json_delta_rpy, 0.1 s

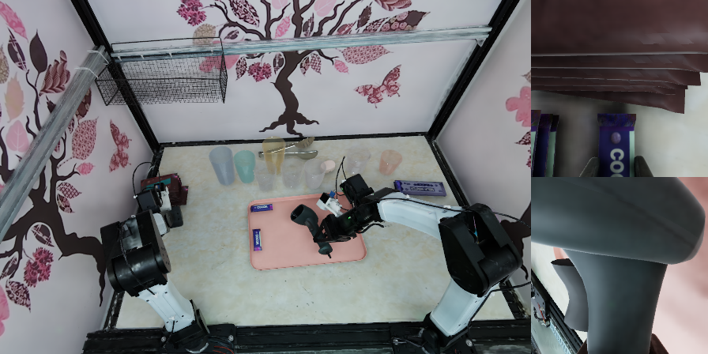R 262 -41 73, -13 69 -71, 27 -67 -69, 34. L 375 458 22, 60 14 -78, 23 -97 0, 23. Camera -120 76 886, 60 5 -79, 2 -100 -5

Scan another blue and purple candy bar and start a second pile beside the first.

{"right": {"grip": 0.00}, "left": {"grip": 0.44}}
